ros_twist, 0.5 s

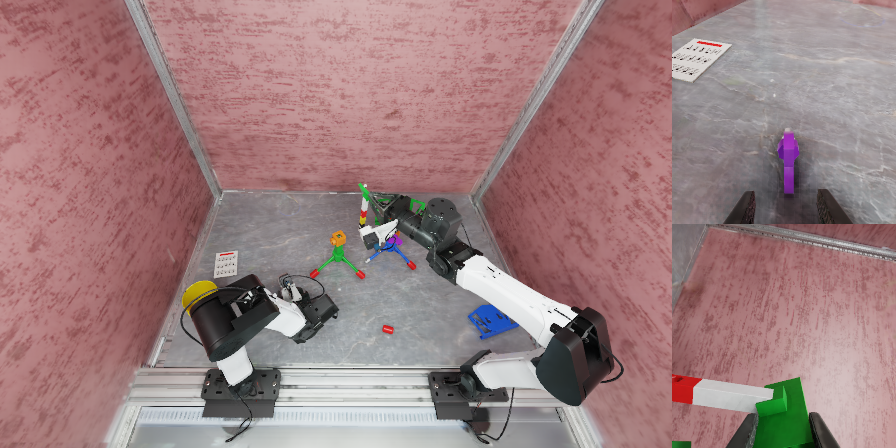R 372 -35 360, 71 71 -4, -10 15 98, 33. L 262 218 41, 79 46 -42, 50 -87 -1, 38. Camera -120 75 863, 63 -2 -78, 0 -100 3

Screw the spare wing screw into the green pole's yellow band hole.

right_twist: {linear: {x: 0.000, y: 0.000, z: 0.000}, angular: {x: 0.00, y: 0.00, z: 0.00}}
right_gripper: {position: 0.020}
left_twist: {linear: {x: 0.000, y: 0.003, z: -0.002}, angular: {x: -0.01, y: 0.01, z: -0.02}}
left_gripper: {position: 0.030}
